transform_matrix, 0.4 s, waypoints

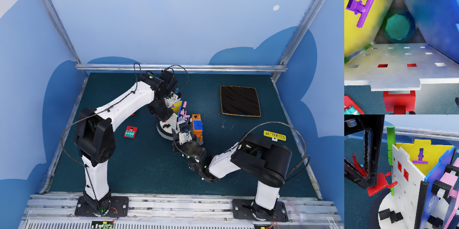R 297 17 118, 90 40 -17, 40 -92 -1, 30. L 339 80 146, 12 -10 -99, -69 -72 -1, 9. Camera -123 27 847, 57 2 -82, 2 -100 0
right matrix: 0.160 0.402 0.901 0.297 0.059 -0.915 0.398 0.017 0.985 -0.010 -0.170 0.118; gripper: 0.030
left matrix: 0.713 -0.691 0.117 0.339 -0.685 -0.722 -0.095 0.080 0.150 -0.012 -0.989 0.146; gripper: 0.009

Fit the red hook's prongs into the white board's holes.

right matrix: 0.159 0.402 0.902 0.297 0.058 -0.916 0.398 0.017 0.986 -0.011 -0.169 0.118
left matrix: 0.704 -0.699 0.128 0.341 -0.689 -0.715 -0.117 0.077 0.173 -0.006 -0.985 0.145; gripper: 0.000
